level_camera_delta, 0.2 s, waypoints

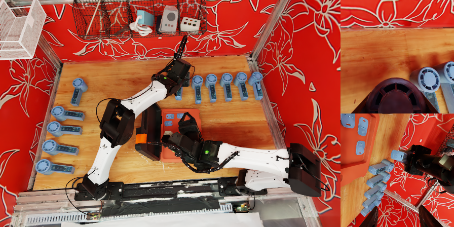R 74 710 346, -2 36 93, -36 -87 33, 54. L 49 763 611, 20 65 74, 98 -16 -12, 58. Camera 888, 0 88 47, 100 0 0

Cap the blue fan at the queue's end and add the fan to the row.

R500500500500500500499 L484519519504493504459
